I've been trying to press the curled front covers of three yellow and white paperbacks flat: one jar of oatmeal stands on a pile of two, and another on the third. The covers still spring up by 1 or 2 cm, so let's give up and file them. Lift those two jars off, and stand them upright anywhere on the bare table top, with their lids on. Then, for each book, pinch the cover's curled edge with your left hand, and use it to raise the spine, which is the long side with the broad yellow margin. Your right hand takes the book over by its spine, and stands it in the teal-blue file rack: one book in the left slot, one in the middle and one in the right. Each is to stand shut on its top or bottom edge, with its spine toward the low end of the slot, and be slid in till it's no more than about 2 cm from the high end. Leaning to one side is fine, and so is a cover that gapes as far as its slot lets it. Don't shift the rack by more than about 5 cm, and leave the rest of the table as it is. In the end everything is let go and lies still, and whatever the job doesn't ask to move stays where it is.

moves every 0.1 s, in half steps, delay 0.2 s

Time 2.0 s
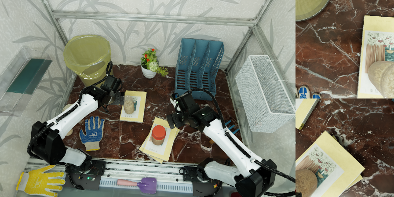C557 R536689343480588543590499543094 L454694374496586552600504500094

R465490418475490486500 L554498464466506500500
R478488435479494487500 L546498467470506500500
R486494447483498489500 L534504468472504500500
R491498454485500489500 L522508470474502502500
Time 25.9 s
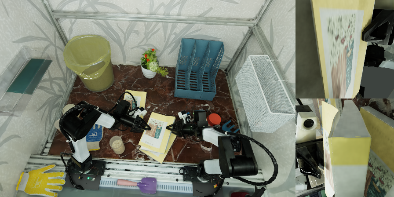C557 R528718340411542519540590483017 L504717336592525469527404503020

R516474507512504493490 L448470501502506502505
R530448506519506491490 L465482484502506504500
R542426501525506488490 L478494473501506508500
R532434494520502493490 L482496477498504506500
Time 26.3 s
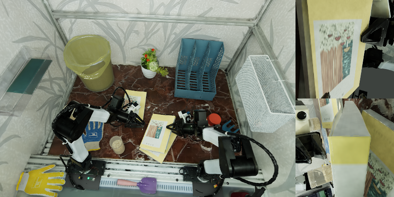C557 R529716341413544522541590486017 L496714342592527473528404500028

R525432482514498497490 L487500483501502508500
R518430469508494501490 L491502489505500508500
R524414468512494503490 L493504492507500510500
R510422469511492507490 L494502494507500508500
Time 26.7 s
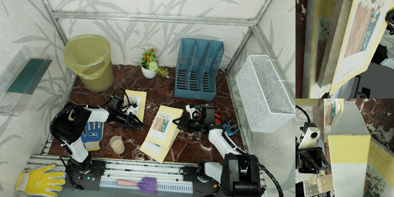C557 R538708345421550536553585497017 L494715339591530471531405499028

R508420471513490509490 L495506492507500510500
R508418473513492511490 L499508492509500509500
R515406479517494511490 L501512490509500509500
R515396487525496508490 L501516492511498511500
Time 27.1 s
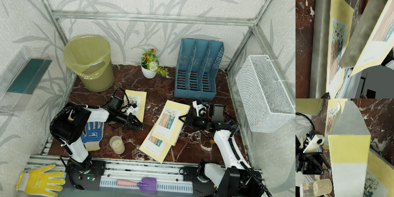C557 R545699347428552545560580504017 L494717340590535473534406495028

R513396491528496506490 L504520494511498511500
R507410489525494508490 L501522492511498509500
R510412497526496506490 L501526492509498511500
R512412505528498504490 L500532494509498511500
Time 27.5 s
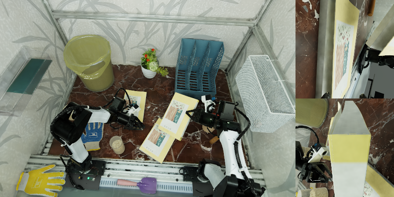C557 R553687350435551556567574511017 L496719339588540475538408489028

R506420502526498506490 L498530494507498512500
R509416511530500502490 L498534496505498512500
R513412519536502500490 L496534500505496514500
R505420518534498502490 L496530498503498512500
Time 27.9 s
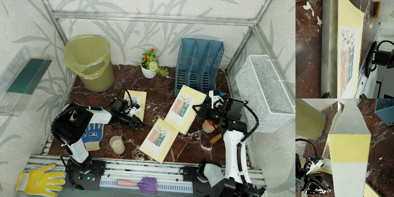C557 R560679353443549566573567514017 L497721340587544478541410483028

R512416527538502497490 L494520496501498510500
R516414535542504493490 L494514496500498506500
R525410544545510489490 L494510494
R533406550547514485490 L493508492
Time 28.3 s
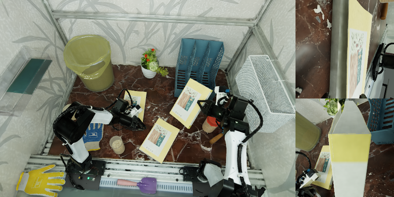C557 R566674358452545575579559515017 L498724341585548480545413481028

R536410552547516483490 L493510490
R537416552545518479490 L493508490496500504500
R537420550545518477490 L493508490496500504500
R539422546544518475490 L495506490
